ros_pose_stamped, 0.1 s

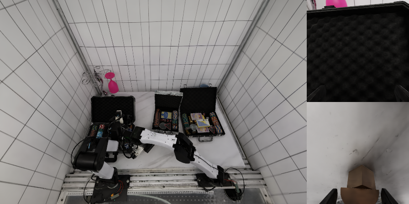R 209 96 44, 22 -23 -95, 71 71 -1, 59. L 392 293 116, 97 10 -22, 8 -99 -8, 93. Camera -117 56 888, 64 0 -77, -2 -100 -1
right_pose: {position: {x: 0.2088, y: 0.0962, z: 0.0439}, orientation: {x: 0.377, y: 0.911, z: -0.066, w: 0.151}}
right_gripper: {position: 0.0591}
left_pose: {position: {x: 0.3920, y: 0.2927, z: 0.1156}, orientation: {x: -0.781, y: -0.008, z: -0.622, w: 0.056}}
left_gripper: {position: 0.0926}

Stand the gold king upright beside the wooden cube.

right_pose: {position: {x: 0.2092, y: 0.0965, z: 0.0479}, orientation: {x: 0.378, y: 0.911, z: -0.060, w: 0.151}}
right_gripper: {position: 0.0596}
